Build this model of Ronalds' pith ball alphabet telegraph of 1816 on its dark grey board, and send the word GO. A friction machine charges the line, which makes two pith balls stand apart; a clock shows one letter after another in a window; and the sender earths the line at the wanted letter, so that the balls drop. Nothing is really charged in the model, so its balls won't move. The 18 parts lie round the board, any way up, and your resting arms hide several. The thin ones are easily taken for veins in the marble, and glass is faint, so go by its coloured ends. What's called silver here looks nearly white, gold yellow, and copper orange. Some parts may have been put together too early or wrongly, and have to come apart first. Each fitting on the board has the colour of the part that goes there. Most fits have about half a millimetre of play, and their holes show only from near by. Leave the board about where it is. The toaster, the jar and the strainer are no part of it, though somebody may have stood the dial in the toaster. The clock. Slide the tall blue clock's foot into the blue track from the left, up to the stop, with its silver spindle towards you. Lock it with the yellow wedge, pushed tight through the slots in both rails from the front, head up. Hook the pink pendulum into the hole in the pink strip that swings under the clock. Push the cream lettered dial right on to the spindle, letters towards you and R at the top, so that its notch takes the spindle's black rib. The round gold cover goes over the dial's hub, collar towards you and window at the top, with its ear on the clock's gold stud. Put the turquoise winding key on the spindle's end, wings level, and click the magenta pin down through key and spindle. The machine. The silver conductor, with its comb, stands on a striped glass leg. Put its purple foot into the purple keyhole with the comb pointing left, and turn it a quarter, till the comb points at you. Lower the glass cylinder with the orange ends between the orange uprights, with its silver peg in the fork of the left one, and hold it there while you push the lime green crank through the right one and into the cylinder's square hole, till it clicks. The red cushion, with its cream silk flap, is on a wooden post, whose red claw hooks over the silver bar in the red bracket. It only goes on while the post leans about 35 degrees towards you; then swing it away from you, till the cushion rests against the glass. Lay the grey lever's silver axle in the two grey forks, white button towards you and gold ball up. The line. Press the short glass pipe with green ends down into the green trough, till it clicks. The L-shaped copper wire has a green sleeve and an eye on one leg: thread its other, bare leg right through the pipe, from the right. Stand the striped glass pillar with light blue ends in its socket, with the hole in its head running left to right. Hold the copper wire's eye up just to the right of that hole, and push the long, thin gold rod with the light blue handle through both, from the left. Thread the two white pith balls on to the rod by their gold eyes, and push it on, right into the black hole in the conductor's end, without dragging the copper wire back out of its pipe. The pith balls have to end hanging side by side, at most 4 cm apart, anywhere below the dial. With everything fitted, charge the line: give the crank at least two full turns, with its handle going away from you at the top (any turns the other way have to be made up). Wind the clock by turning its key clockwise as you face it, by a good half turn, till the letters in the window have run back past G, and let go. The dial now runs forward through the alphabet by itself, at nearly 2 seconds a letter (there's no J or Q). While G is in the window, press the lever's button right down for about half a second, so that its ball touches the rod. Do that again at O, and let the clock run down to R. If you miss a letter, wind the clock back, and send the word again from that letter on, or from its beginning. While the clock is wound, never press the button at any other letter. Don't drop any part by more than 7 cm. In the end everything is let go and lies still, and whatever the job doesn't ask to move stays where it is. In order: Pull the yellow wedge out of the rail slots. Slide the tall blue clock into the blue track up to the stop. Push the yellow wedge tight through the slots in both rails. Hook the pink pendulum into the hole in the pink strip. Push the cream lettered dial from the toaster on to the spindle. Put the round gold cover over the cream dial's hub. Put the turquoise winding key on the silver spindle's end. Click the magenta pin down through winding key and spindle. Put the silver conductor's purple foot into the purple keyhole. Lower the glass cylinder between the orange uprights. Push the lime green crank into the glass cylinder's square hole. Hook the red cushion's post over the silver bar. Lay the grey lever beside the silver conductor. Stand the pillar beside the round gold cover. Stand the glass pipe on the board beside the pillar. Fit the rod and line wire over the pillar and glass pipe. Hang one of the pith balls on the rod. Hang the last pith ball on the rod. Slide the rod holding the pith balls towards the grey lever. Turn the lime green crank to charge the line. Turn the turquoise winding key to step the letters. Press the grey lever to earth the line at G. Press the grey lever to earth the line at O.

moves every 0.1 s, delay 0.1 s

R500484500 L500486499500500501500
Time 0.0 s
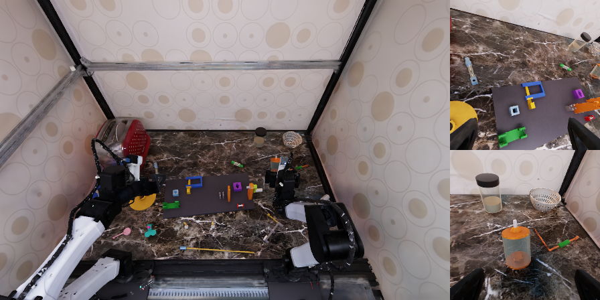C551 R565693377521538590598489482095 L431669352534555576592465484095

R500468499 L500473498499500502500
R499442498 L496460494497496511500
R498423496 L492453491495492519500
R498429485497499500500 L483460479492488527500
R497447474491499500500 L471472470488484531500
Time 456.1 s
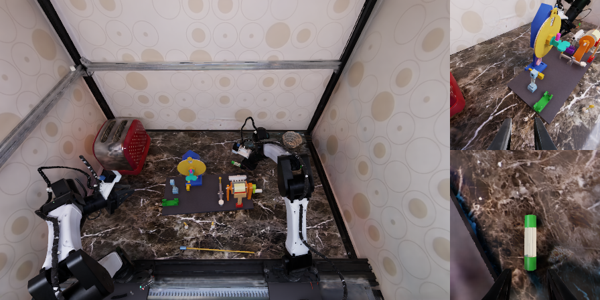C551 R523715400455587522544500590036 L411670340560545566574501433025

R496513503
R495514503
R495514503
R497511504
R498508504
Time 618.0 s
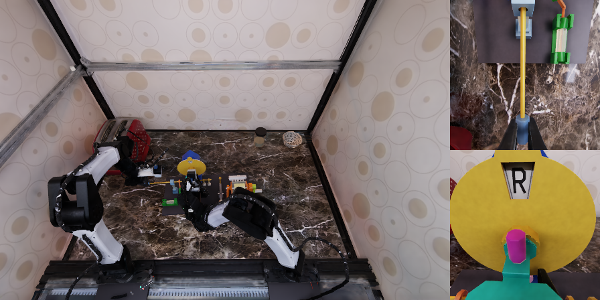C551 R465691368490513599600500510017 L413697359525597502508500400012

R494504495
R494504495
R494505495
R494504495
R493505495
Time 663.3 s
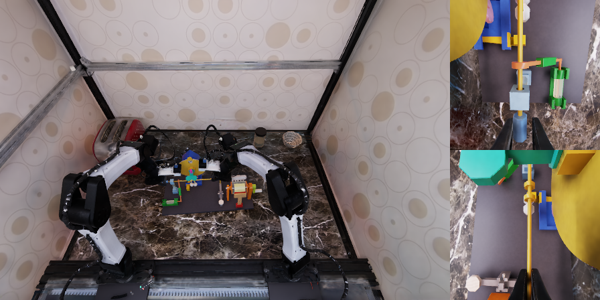C551 R485697366445583495492501600003 L433697361524597503508501400021

R503501498 L502500501
R504501498 L503500501
R506501498 L504500502
R507501498 L504500502
R508501498 L504500502
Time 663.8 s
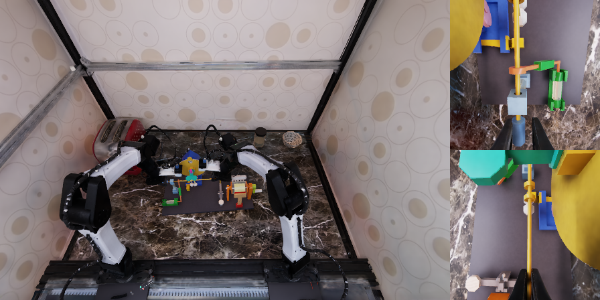C551 R485697366445583495491501600003 L434697361524597503507501400021

R509500497 L504500503
R509500497 L503500503
R508500497 L502500503
R508499497 L501500503
R508499497 L501500503
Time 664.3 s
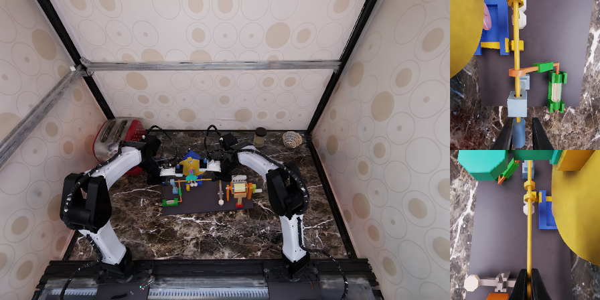C551 R485697366444583495491500600003 L435697361524597503507501400021

R508499497 L501500503
R508499497 L501500503
R507500497 L501500503
R506500498 L500500502
R505501498
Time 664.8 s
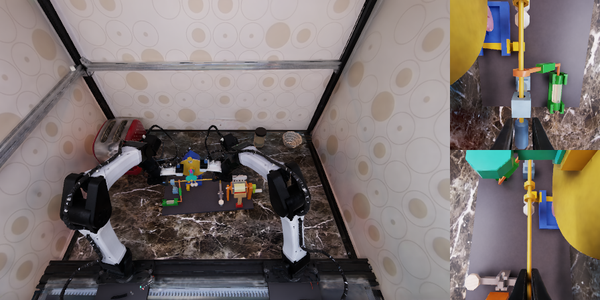C551 R486697366444583496491499600003 L435696361524597503508501400021

R505501499 L499502500
R504500499 L500502500
R504501499 L500502500
R504501499
R504501499
R504501499
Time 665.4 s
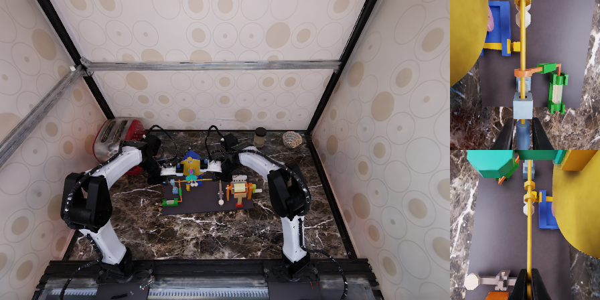C551 R486697366444582496490499600004 L435696361524597503508501400021

R504501499
R504501499
R504501499
R504501499
R504501499
R504501499
R504501499
R504501499 L497500500
R504501499 L494500500
R504501499 L493500500
R504501499 L495500500
R504501499 L496500500
R504501499 L497500500
R504501499 L497500500
R504501499 L497500500
R504501499
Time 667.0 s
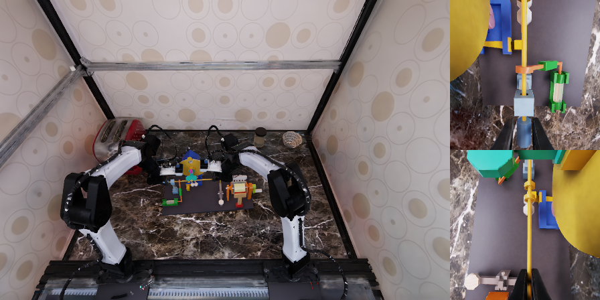C551 R486697366444582496490499600003 L435696361524597503508501400021

R504501499
R504501499
R504501499
R504501499
R504501499 L500500499499499500479
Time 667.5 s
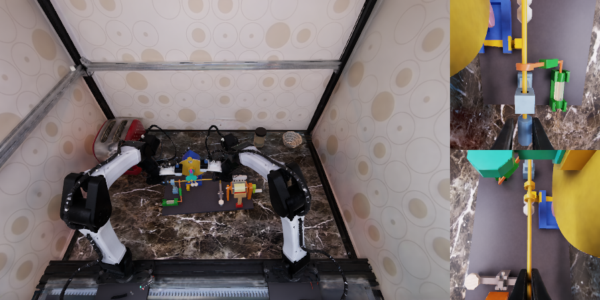C551 R486697366444582496490499600003 L434696362524597503508502400021

R504501499 L501500499500499500479
R503501499 L500500499500499500488
R503501499 L500500500500499500489
R503501499 L500500499500499500489
R503501499
R503501499
R503501499
R503501499
R503501499
R503501499
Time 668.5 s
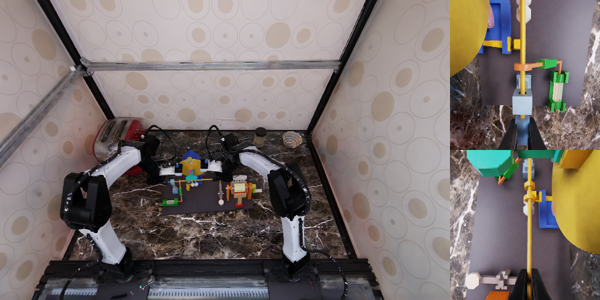C551 R486697366443582496491499600004 L434697361525597503508501400012

R503501499
R502501499
R502501499
R502501499500501499515
R502501499500501499515
R501500499500500499512
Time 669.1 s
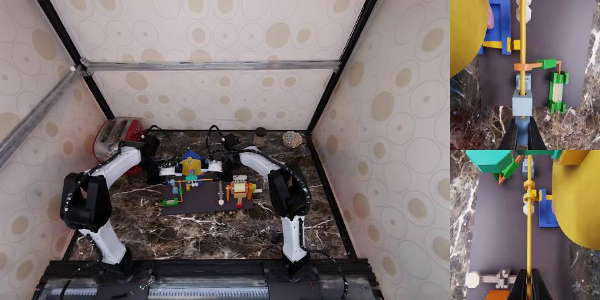C551 R488698366445583495492500600011 L435697361525597503508501400012

R492495498
R490495498502498502500
R491495499
R491496499
R493496499
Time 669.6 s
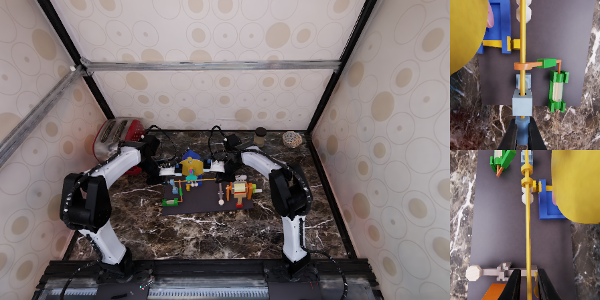C551 R489698366446584495493501600017 L434697361525597503509501400012

R495496501
R497496503
R497496503
R498496503
R498497502
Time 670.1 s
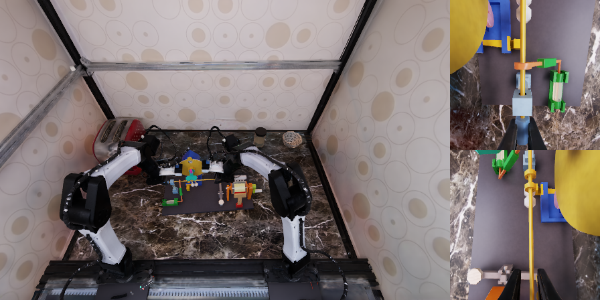C551 R488698366445584495493501600017 L434697361525597503509501400012

R498497501
R499498501
hold
hold
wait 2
R506491499
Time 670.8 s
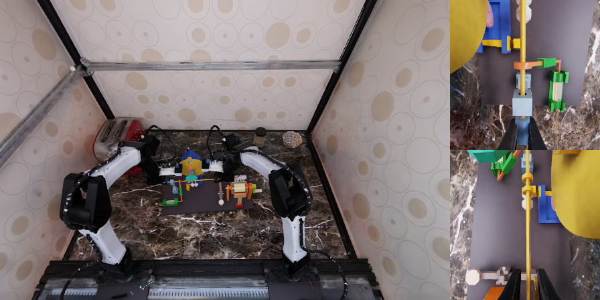C551 R488697366445583496493500600017 L434697361525597503509501400012

R513482499499500500500
R518470502502505502500
R521463504505511505500
R519466497508520510495
R514474488510527514495
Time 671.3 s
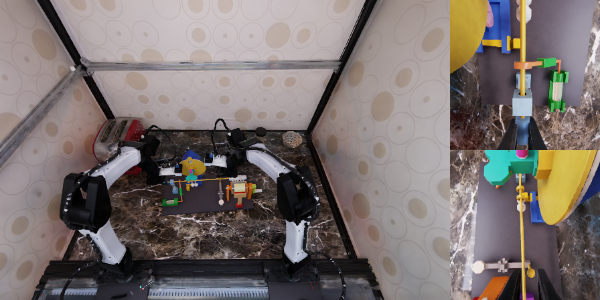C551 R492686367441580504499494600016 L434697361525597503509501400012

R507487484510532515494
R500491490512534516500
R493496496513534516500
R493501500513535515500
R492502505513535515500
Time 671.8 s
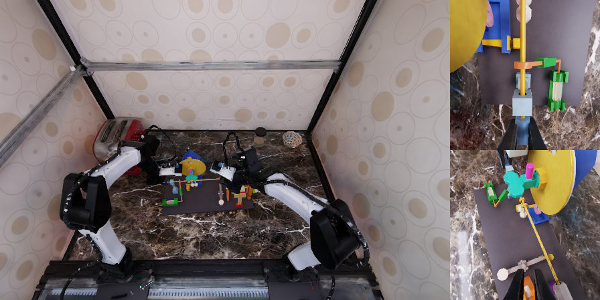C551 R494681354434567533532486594010 L434697361524597503509501400012

R492501507514536516500
R491500510514536517500
R491500510514536517500
R491499513514537518500
R490501514514537518500
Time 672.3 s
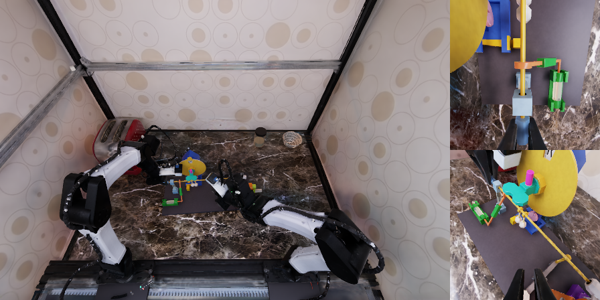C551 R487685348438552559561484578010 L434697361524597503509501400012

R489509514514539518495
R489512514514540518495
R481516516515543519494
R475517518517546521500
R462513525518545521500
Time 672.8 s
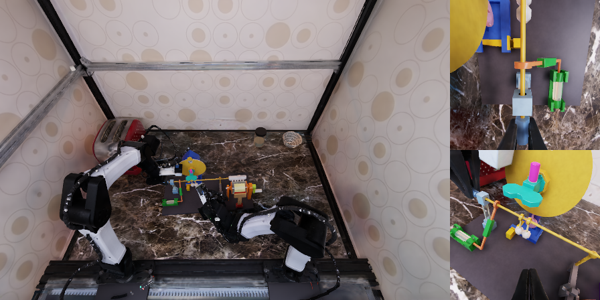C551 R474696347457537583585485551000 L434697361524597503509501400012

R459513528518542520500
R468508531514534517500
R478508529510527512500
R498507518506519506500
R509509509504514502500
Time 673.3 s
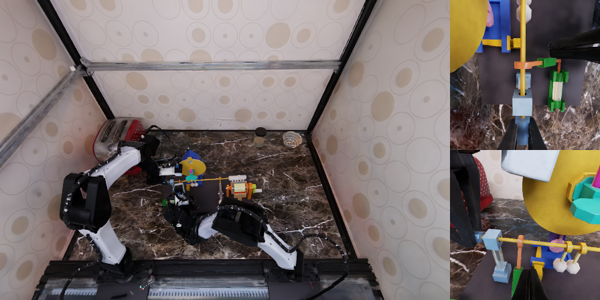C551 R451699356482516597598500518000 L434697361524597503509501400012

R518514503502511498500
R517516502501509496500
R515517502501508496500
R514517502501507496500
R512515501501506497500
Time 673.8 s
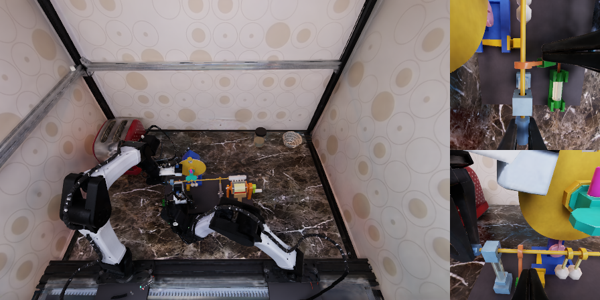C551 R452699357488514598599502512000 L434697361524597503509501400012

R509509501501504498500
R505502500
R503500500
R502501500
hold
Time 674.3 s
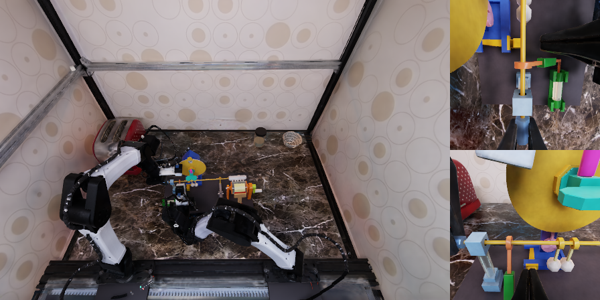C551 R454702358492513599600500508000 L434697361524597503509501400012

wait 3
R497501499
R494502499
R493503498
R490504499
R489502499
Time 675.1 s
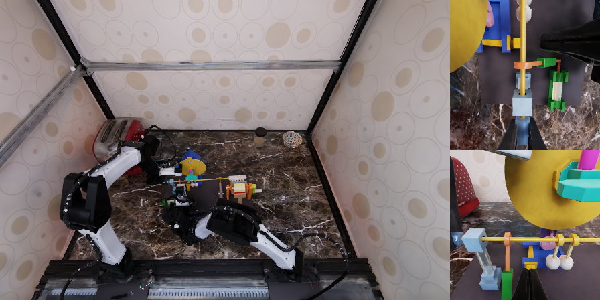C551 R454703358493513599600499508000 L434697361524597503509501400012

R489500499
R489501498499499500500
R488502497
R489502496
R488503496
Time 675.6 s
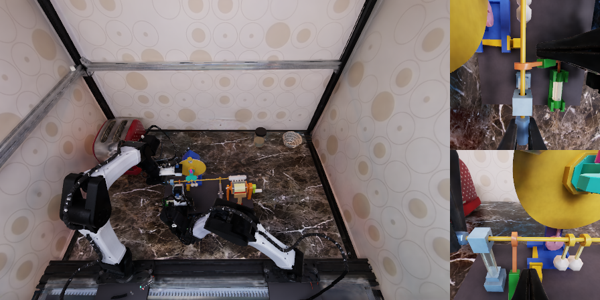C551 R452704358493513599600499507000 L434697361524597503509501400012

R487504495
R487503496
R489502496
R492501496
R493500496
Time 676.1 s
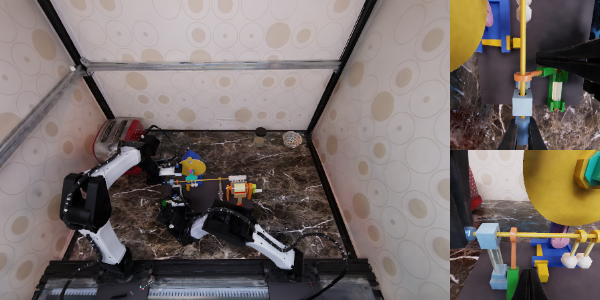C551 R450705358493514599600499507000 L434697361524597503509501400012

R493500496
R493499497
R494500497
R496500498
R497500499
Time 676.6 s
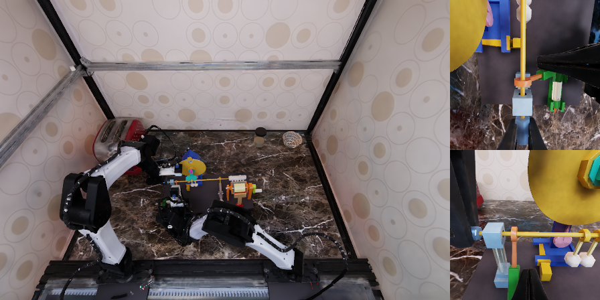C551 R449705357493514599600499508000 L434697361524597503509501400012

R497500499
R498501499
R497500499
R497500499
R498500499
R498500499
R498500499
R498500499
hold
L503500500
L506500500
L506500501
L507500501
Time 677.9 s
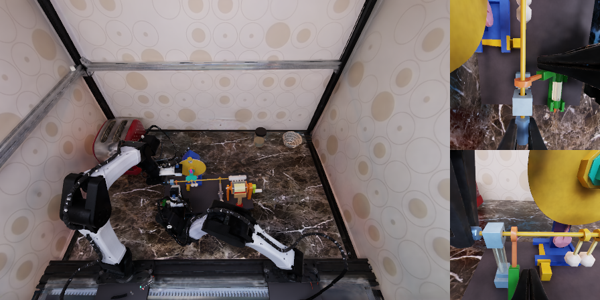C551 R449705357493514599600499507000 L434696361524597503509501400012

L506500501
L505500502
L504500502
L504500502
L504500502
L504500502
L504500502
L503500502
L503500502
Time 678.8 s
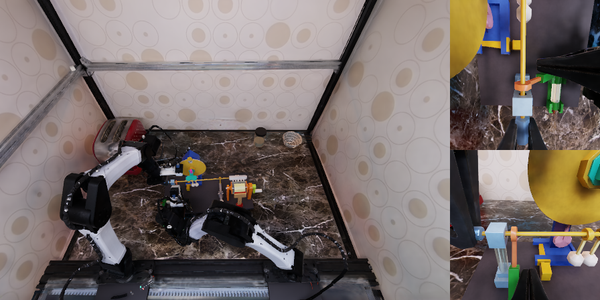C551 R449705357493514599600499507000 L435696361524597503509500400012

L503500502
L502500502
L502500502501501499518
L502500502501501499518
L501500502500501499515
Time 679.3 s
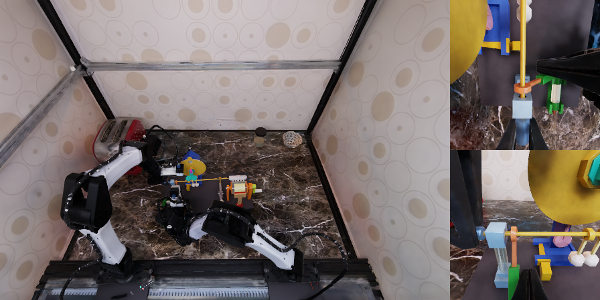C551 R449705357493514599600499507000 L436696361524597503508501400021

L495504499
L493505497
L493506496
L494505496
L496505495
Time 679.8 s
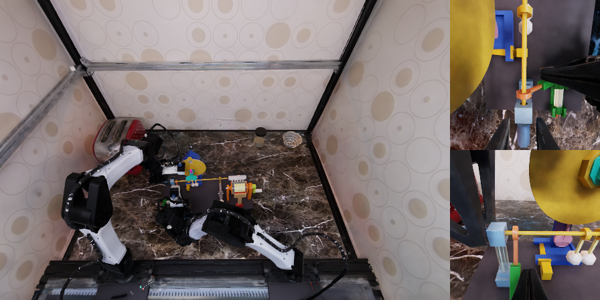C551 R449705357493514599600499508000 L437695362525597504508502400029

L498504495
L498504495
R502499494 L496497496
R503498488 L494490497
R504498488 L494489498
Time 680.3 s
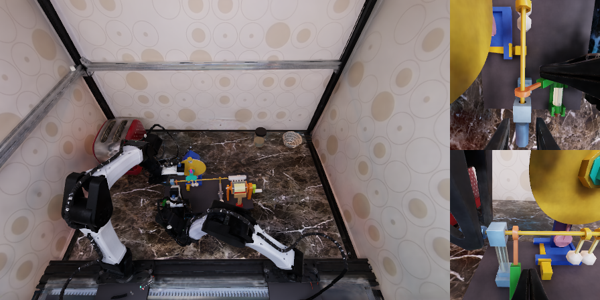C551 R449705357493514599600499508000 L436696361525597503508501400029

R505497485 L496484501
R507493487 L497481503
R508490489 L498479504503500500500
R508488492 L498481504503500500500
R510485495501503501500 L499483502503500500500
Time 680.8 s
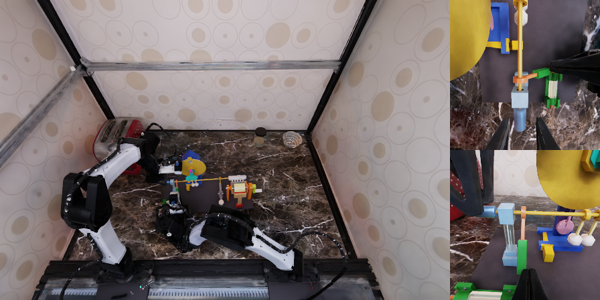C551 R448708350488515598599498512000 L435693361524597500509498400029

R514483497501505500500 L498482502503500500500
R516482498502506500500 L498481503504500500500
R516482497502506500500 L497479504504500500500
R516483498502507500500 L498480504505500500500
R516483501502507500500 L499482504505501500500
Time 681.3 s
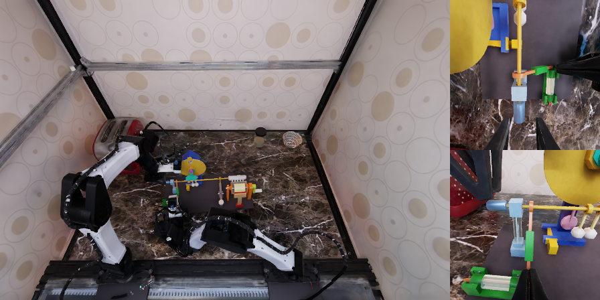C551 R447708347485516597599499516000 L434691360524597499509497400029

R516483504502508500500 L499484503505501500500
R517483505503508500500 L500485504505501500500
R517483506503508499500 L500485504505500500500
R517483506503508499500 L500485505505500500500
R515484506503508500500 L500485505505500499500
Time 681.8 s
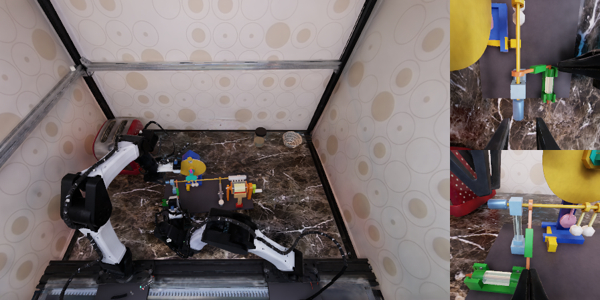C551 R447707346485516597599500515000 L434690360524597499508497400029

R512489505502507499500 L500486504505500500500
R509497503501505498500 L499490502503500500500
R506503502500503498500 L499496501
R503503502
R501502502 L499503500
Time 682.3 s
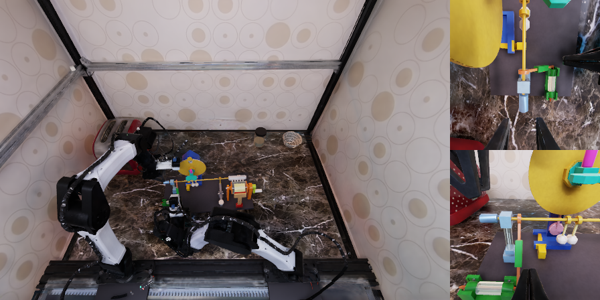C551 R450703346491514599600499510000 L434686361525597503508501400029

R500502501 L499503500
L499503500
L499503500
L499503500
L500503500
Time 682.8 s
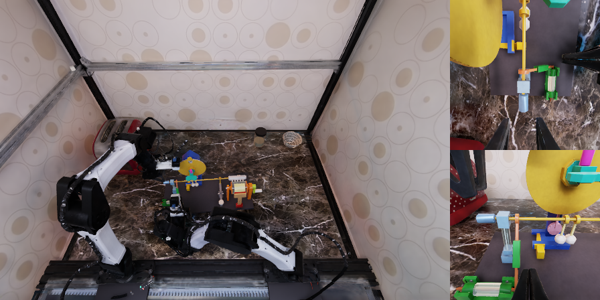C551 R451703347491514599600499509000 L434686361525597503508501400029

L500503500
L500503500
L500503499
L500502499
L500502499
L500502499
L500502499
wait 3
L494504499500500500471
L487507499500500500471
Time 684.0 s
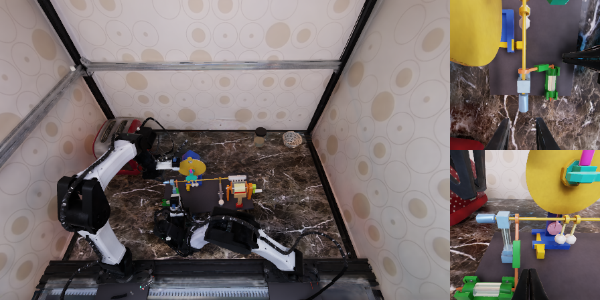C551 R451703347491514599600500509000 L433686361524597503508501400020

L483513498500500500489
L482515500
L490510502
L495509504503502499500
L498510505504502499500
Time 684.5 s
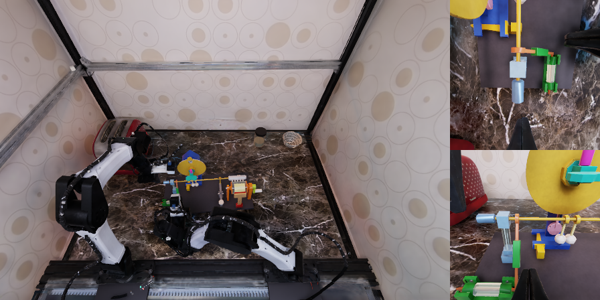C551 R451703347491514599600500509000 L427692359524597500510498400000

L498512503503501499500
L498509503
L501506505503501499500
L503506505503501499500
L504508504
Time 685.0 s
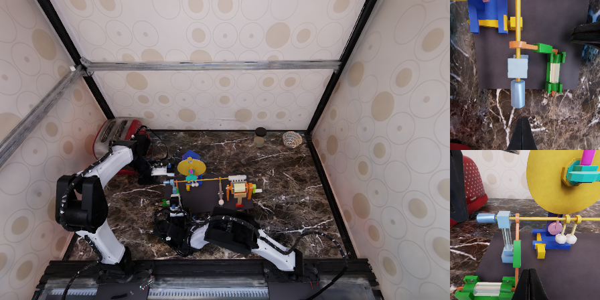C551 R451703347491514599600500509000 L427695360524597501509499400000

L505509503
L506509503
L506507503
L504504502
L504502502
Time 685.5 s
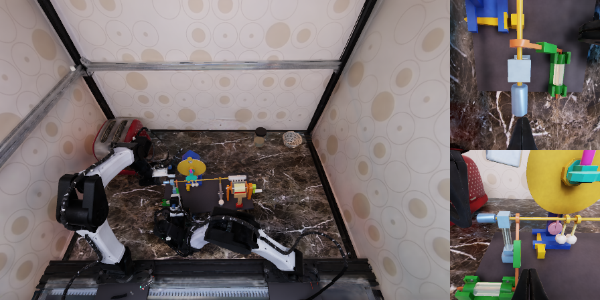C551 R450703347491514599600500509000 L427698360524597502509500400000

L504501502
L504501501
L504501501
L503501500
L502500501
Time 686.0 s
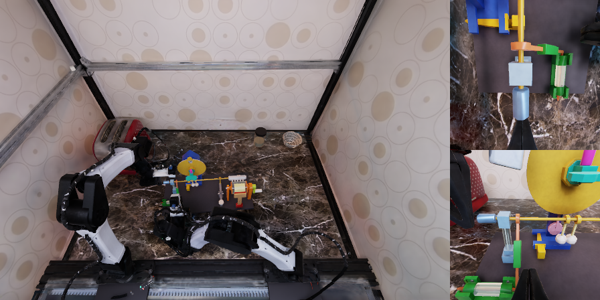C551 R450703347491514599600500509000 L427699360524597503508501400000

hold
hold
hold
L503499500
L505499501
L507499501
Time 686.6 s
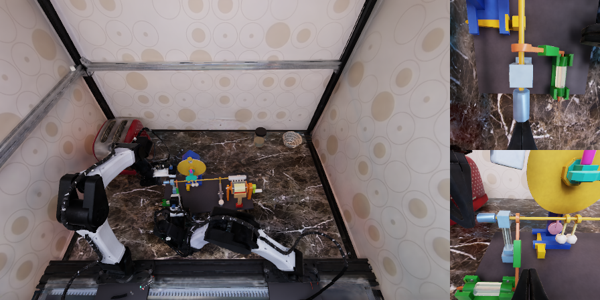C551 R450704347491514599600500509000 L428699360524597503508501400000

L507499501
L507498502
L507498503
L507498503
L507498504
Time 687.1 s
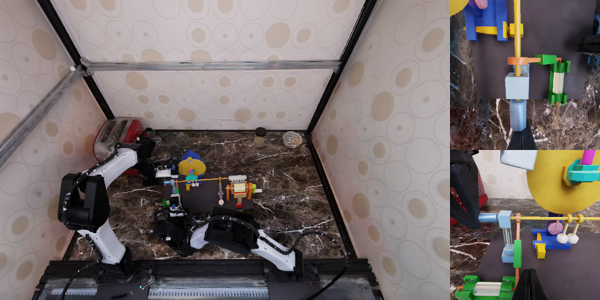C551 R450704347491514599600500509000 L430699360524597502508500400000

L507497505
L508496505
L508496505
L507496505
L507496505
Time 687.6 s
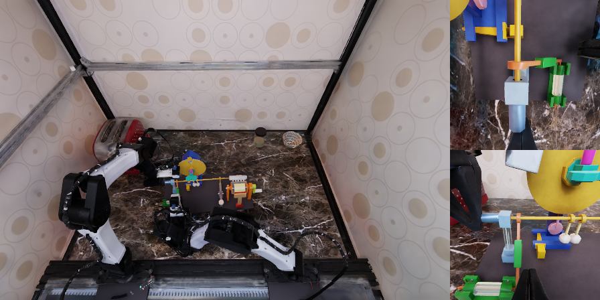C551 R450704347491514599600500509000 L431699360523597502510500400000

L507496505
L508496505
L507496505
L507496505
L507496504501501497500
L507496504502501497500
L507496504502501497500
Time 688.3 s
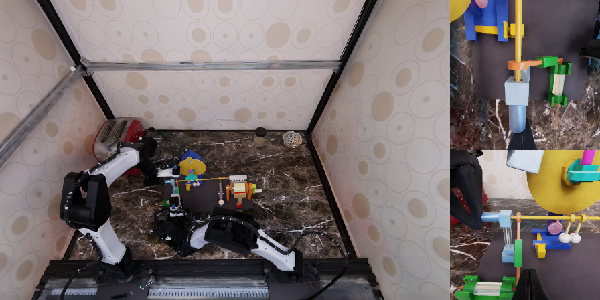C551 R450704347491514599600500509000 L431699360522598501510499400000

L507497503502501497500
L507496504502501497500
L498496503502501497500
L490495502502500497500
L487487502502500497500
L486480501502501497500
L486472500
L487469497
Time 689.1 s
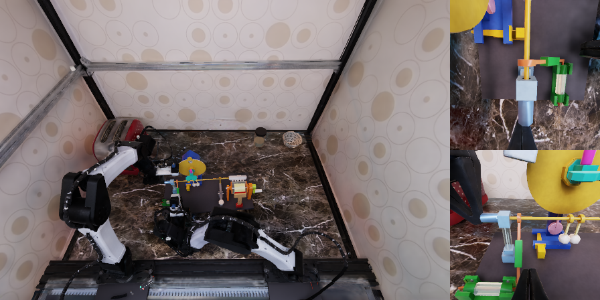C551 R450704347491514599600500509000 L430697362526597503509501400000

L487468492
L487468490
L486476489
L486484489499499503500
L486491489499499503500
